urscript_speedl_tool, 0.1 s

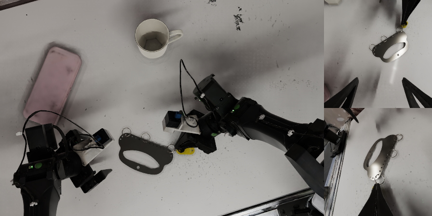R 47 1167 79, -68 61 -41, -11 46 88, 1. L -160 1123 50, 49 84 22, 56 -11 -82, 92. Camera 1197, 0 99 15, 100 0 0

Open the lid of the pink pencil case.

speedl(in_tool([0.032, 0.122, -0.067, 0.18, -0.14, -0.18]), a=5) # right
rq_move(255) # right
speedl(in_tool([0.000, -0.124, -0.036, 0.32, -0.40, -0.50]), a=5) # left
rq_move(0) # left
